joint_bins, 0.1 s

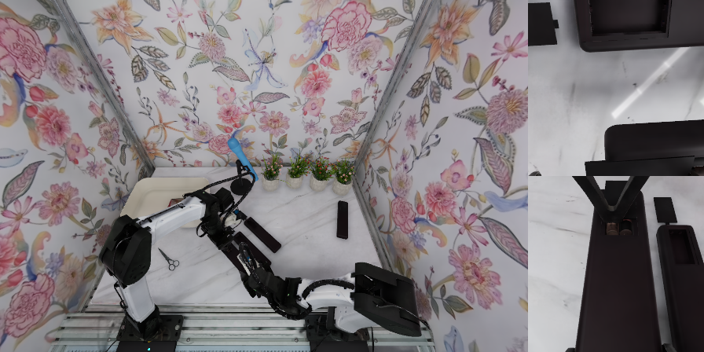R joints 72 78 22 20 23 16, 167 -5 80, 61 58 -55, 70 -72 1, 47. L joints -33 106 80 -65 7 13, 270 105 86, -8 -8 -99, -72 -69 11, 81. Camera -112 -68 870, 68 0 -73, 0 -100 0

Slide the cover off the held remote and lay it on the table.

128 128 128 128 128 128 3 128 128 128 128 128 127 195
